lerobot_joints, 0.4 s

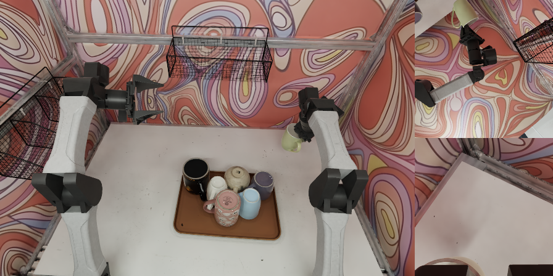R joints 0 137 147 -72 25 53, 534 -348 156, 42 -43 -80, -83 -54 -14, 6. L joints 4 122 147 -78 75 -90, 415 159 423, 23 -95 -21, 80 6 59, 74. Camera -85 -11 790, 69 5 -72, 6 -100 -1
{"right_j1.pos": -0.1, "right_j2.pos": 137.3, "right_j3.pos": 146.6, "right_j4.pos": -71.9, "right_j5.pos": 25.2, "right_j6.pos": 53.1, "right_grip.pos": 8, "left_j1.pos": 4.3, "left_j2.pos": 122.4, "left_j3.pos": 146.9, "left_j4.pos": -78.4, "left_j5.pos": 74.7, "left_j6.pos": -89.8, "left_grip.pos": 100}

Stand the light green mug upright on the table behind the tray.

{"right_j1.pos": -0.3, "right_j2.pos": 139.1, "right_j3.pos": 147.5, "right_j4.pos": -74.8, "right_j5.pos": 26.2, "right_j6.pos": 51.6, "right_grip.pos": 0, "left_j1.pos": 4.3, "left_j2.pos": 122.4, "left_j3.pos": 146.9, "left_j4.pos": -78.4, "left_j5.pos": 74.7, "left_j6.pos": -89.8, "left_grip.pos": 100}
